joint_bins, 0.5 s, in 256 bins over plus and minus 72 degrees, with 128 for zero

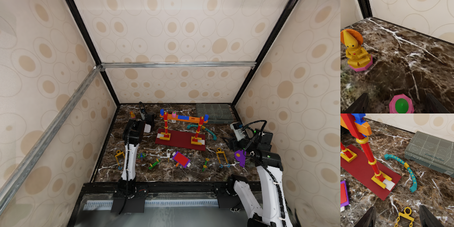R joints -13 40 51 -52 -31 -26, 227 -275 261, 75 35 -57, 42 -91 0, 53. L joints -10 136 76 30 -40 -21, 572 299 20, 77 50 -40, 54 -84 0, 71. Camera -126 71 897, 65 -2 -76, -2 -100 0

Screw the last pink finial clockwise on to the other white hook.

128 128 128 128 128 128 150 128 128 128 129 128 129 201
